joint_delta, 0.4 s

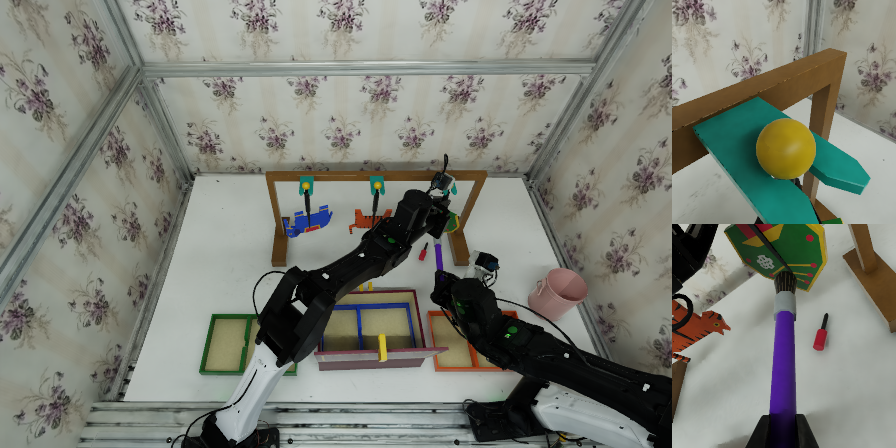R joints 37 57 22 4 31 55, 288 -192 144, 91 4 -42, -22 -80 -56, 15. L joints -49 134 112 10 0 -1, 445 -221 220, 63 -74 -22, -76 -65 0, 12. Camera -109 95 891, 61 -6 -79, -10 -99 0

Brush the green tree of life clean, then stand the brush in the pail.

R459531523547441480485 L500499499499500500488
